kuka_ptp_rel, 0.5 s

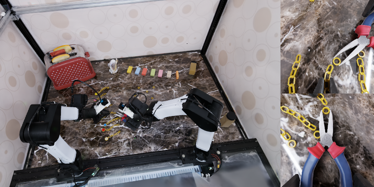R joints 57 102 51 -7 0 0, 228 30 20, 30 44 -84, 83 -56 0, 77. L joints -5 95 32 1 43 52, 289 165 13, 28 -71 -65, -93 -37 0, 9. Camera -178 -2 859, 57 -4 -82, -11 -99 -2

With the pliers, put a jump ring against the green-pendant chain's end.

R: PTP_REL {A1 0.01, A2 -5.64, A3 0.04, A4 -0.09, A5 -0.09, A6 0.09}
R: GRIP(66.4)
L: GRIP(7.6)
